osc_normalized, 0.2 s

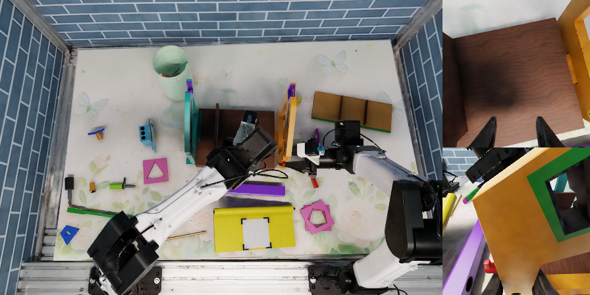R 331 -145 79, 6 97 -24, 100 -6 0, 28. L 360 -30 92, 48 -14 -87, -27 -96 0, 43. Camera 154 18 868, 26 2 -97, -1 -100 -2

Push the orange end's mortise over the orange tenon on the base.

[0.000, 0.029, 0.001, 0.000, 0.000, 0.000, 1.00, 0.000, 0.000, 0.000, 0.000, 0.000, 0.000, 0.04]
